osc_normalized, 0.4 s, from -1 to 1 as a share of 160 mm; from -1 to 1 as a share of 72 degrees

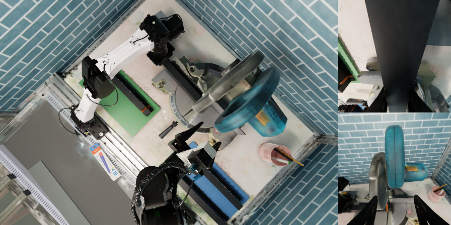R 322 -70 451, 98 -7 -20, -7 -100 -2, 63. L 451 236 113, -1 -11 -99, 100 -6 -1, 30. Camera 280 24 909, 3 4 -100, 70 -71 0

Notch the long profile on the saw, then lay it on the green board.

[0.001, -0.001, 0.004, 0.000, 0.002, -0.003, -0.38, -0.007, -0.002, 0.004, 0.000, 0.004, -0.004, 1.00]
